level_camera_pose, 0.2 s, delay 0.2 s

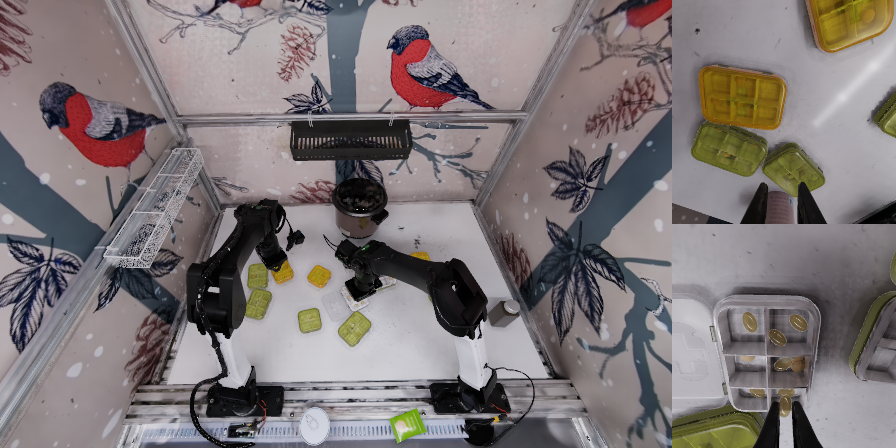R 76 845 404, 0 100 1, 88 0 47, 7. L -206 764 470, 0 100 -2, 60 -1 -80, 18. Camera 887, -1 76 65, 100 1 0
R519711351500600501588500547007 L449691367500600498560499420018

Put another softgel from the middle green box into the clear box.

R519714350500600499589500545002 L449691367500600499560499420019
